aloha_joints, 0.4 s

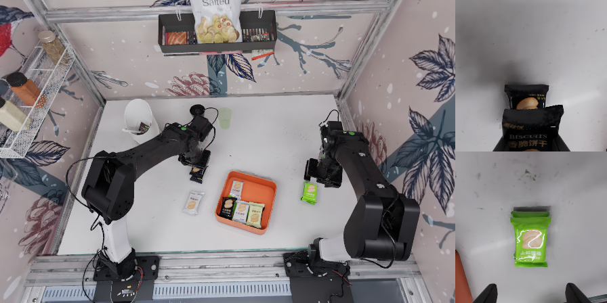R joints -6 84 64 -69 1 12, 242 -330 105, -1 0 -100, -31 -95 0, 60. L joints -34 113 86 -52 -2 -15, 347 82 64, 16 -7 -98, -32 -95 1, 34. Camera -91 -34 866, 52 1 -85, -2 -100 -2
[-0.594, 1.973, 1.507, -0.915, -0.039, -0.257, 0.38, -0.107, 1.469, 1.111, -1.204, 0.009, 0.211, 0.66]

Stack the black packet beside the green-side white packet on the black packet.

[-0.588, 2.016, 1.472, -0.898, -0.038, -0.260, 0.67, -0.107, 1.469, 1.111, -1.204, 0.009, 0.211, 0.66]
